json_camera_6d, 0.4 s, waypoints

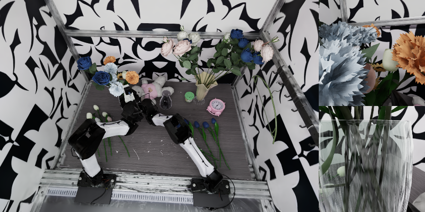R -223 -32 1114, -88 -38 28, 47 -73 50, 81. L -193 -91 922, -45 -81 38, 89 -36 28, 46. Camera 997, 0 -57 -83
{"right": {"position": [-0.223, -0.032, 1.114], "rotation": [-0.014, -0.570, -0.822, 0.473, -0.728, 0.496], "gripper": 0.081}, "left": {"position": [-0.193, -0.091, 0.922], "rotation": [0.090, -0.461, -0.883, 0.890, -0.360, 0.278], "gripper": 0.046}}

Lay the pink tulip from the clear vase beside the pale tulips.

{"right": {"position": [-0.223, -0.032, 1.114], "rotation": [-0.014, -0.570, -0.822, 0.474, -0.727, 0.496], "gripper": 0.073}, "left": {"position": [-0.221, -0.118, 0.933], "rotation": [0.081, -0.460, -0.884, 0.888, -0.371, 0.273], "gripper": 0.046}}
